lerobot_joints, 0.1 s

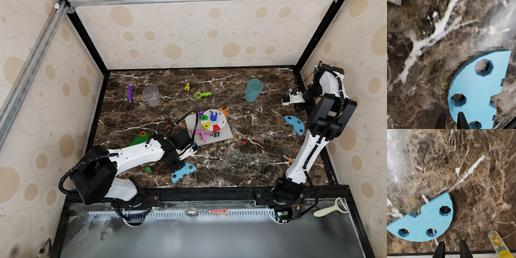R joints -23 129 112 -75 -7 -112, 400 -457 76, 1 13 -99, 100 -3 0, 17. L joints -48 80 40 -44 2 10, 143 130 39, 5 -10 -99, -87 -50 1, 13. Camera -150 43 923, 47 1 -88, -2 -100 -2
{"right_j1.pos": -23.1, "right_j2.pos": 129.0, "right_j3.pos": 111.9, "right_j4.pos": -75.3, "right_j5.pos": -7.0, "right_j6.pos": -112.1, "right_grip.pos": 19, "left_j1.pos": -48.5, "left_j2.pos": 79.5, "left_j3.pos": 39.9, "left_j4.pos": -44.0, "left_j5.pos": 1.6, "left_j6.pos": 10.4, "left_grip.pos": 14}

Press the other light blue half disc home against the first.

{"right_j1.pos": -23.1, "right_j2.pos": 129.0, "right_j3.pos": 111.9, "right_j4.pos": -75.3, "right_j5.pos": -7.0, "right_j6.pos": -112.1, "right_grip.pos": 18, "left_j1.pos": -48.2, "left_j2.pos": 81.7, "left_j3.pos": 38.8, "left_j4.pos": -40.1, "left_j5.pos": 2.1, "left_j6.pos": 11.5, "left_grip.pos": 14}
